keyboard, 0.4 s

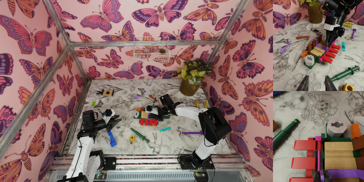R 88 810 409, -72 69 3, 3 -1 100, 4. L -127 701 344, 83 27 48, 50 0 -86, 28. Camera 885, -1 78 63, 100 2 0

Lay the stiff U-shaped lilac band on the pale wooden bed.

R> a1 s1 x4 L> x1
